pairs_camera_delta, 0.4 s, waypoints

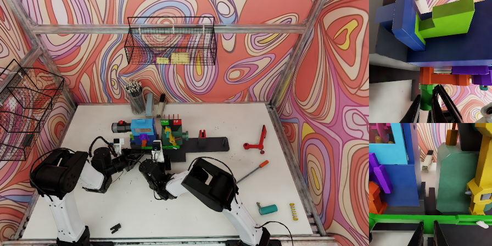R -111 127 956, -3 -59 80, 100 -3 1, 13. L -192 133 953, 75 -34 57, 27 -63 -73, 13. Camera 880, 0 -64 -77

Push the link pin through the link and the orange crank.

R: position x=+3 y=-1 z=+1 rotation rx=+0.0 ry=+0.4 rz=+0.5 grip=+15 | L: position x=+1 y=+1 z=-1 grip=+15
